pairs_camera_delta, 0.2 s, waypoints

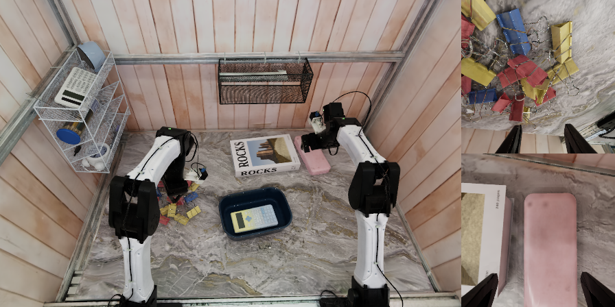R 339 -34 1057, -11 22 97, 97 -17 15, 88. L -199 142 889, -19 76 62, 44 63 -64, 43. Camera 886, -1 -64 -77

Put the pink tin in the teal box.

R: position x=+7 y=-3 z=+4 rotation rx=+1.0 ry=+0.8 rz=-0.3 grip=+1 | L: position x=+0 y=+0 z=+0 rotation rx=-0.1 ry=+0.0 rz=+0.0 grip=-1
